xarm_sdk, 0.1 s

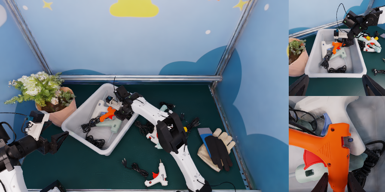R 422 81 80, 25 39 -89, 86 -51 2, 32. L 188 275 324, 79 -45 -42, -50 -87 0, 90. Camera -136 -52 895, 65 -1 -76, 0 -100 1
right.set_servo_cartesian([421.5, 81.2, 79.6, 178.8, -27.7, 60.0])
right.set_gripper_position(301)
left.set_servo_cartesian([188.4, 274.7, 323.8, 179.3, -64.9, -29.1])
left.set_gripper_position(839)

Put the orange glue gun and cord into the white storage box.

right.set_servo_cartesian([413.8, 86.2, 61.7, 180.7, -26.7, 59.5])
right.set_gripper_position(0)
left.set_servo_cartesian([188.4, 274.7, 323.9, 179.5, -65.0, -29.2])
left.set_gripper_position(850)
